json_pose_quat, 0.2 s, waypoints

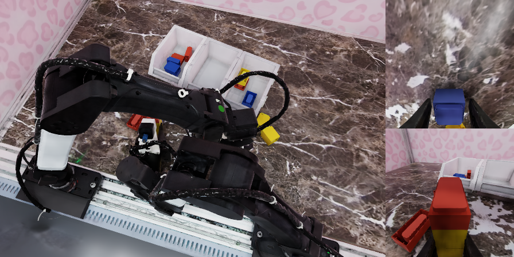R 192 112 46, 96 24 -13, 24 -97 0, 31. L 157 -42 18, 0 1 -100, -93 -38 0, 46. Camera -93 -75 714, 42 11 -90, 27 -96 1
{"right": {"position": [0.192, 0.112, 0.046], "rotation": [0.079, -0.747, -0.093, -0.653], "gripper": 0.031}, "left": {"position": [0.157, -0.042, 0.018], "rotation": [0.002, -0.829, 0.559, 0.002], "gripper": 0.046}}

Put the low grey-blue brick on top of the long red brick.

{"right": {"position": [0.192, 0.112, 0.047], "rotation": [0.079, -0.747, -0.094, -0.653], "gripper": 0.022}, "left": {"gripper": 0.041}}
